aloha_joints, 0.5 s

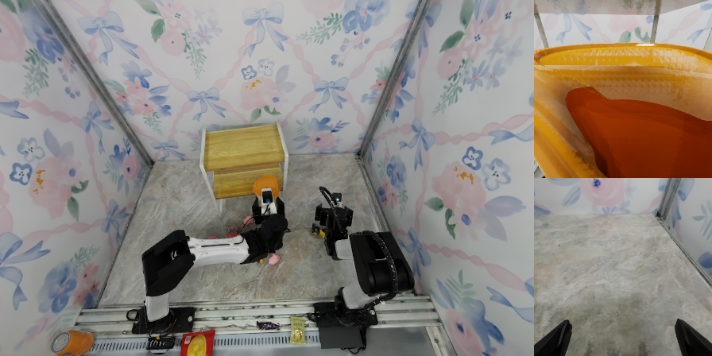R joints 3 90 20 46 16 3, 375 -334 74, 88 -23 -41, -22 -97 7, 92. L joints -65 114 71 31 -69 -12, 348 -60 210, 99 8 -9, 8 -100 1, 67. Camera -100 -71 892, 62 1 -78, -3 -100 -3
[-1.130, 1.982, 1.240, 0.537, -1.207, -0.203, 0.73, 0.046, 1.563, 0.343, 0.796, 0.282, 0.051, 1.00]

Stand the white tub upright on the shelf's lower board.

[-1.070, 2.020, 1.297, 0.554, -1.150, -0.172, 0.66, 0.046, 1.563, 0.343, 0.796, 0.282, 0.051, 1.00]
